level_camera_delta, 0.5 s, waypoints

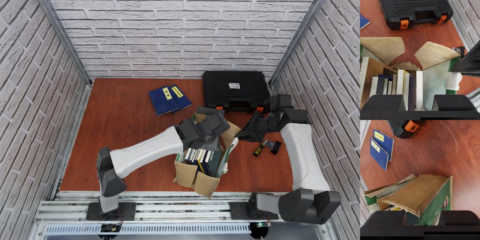R 243 696 364, -46 83 33, 68 56 -47, 11. L 135 700 326, 41 78 47, 90 -26 -35, 9. Camera 928, 1 84 54, 100 -1 0

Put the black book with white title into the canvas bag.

R500500500500500500489 L503517502497501504491
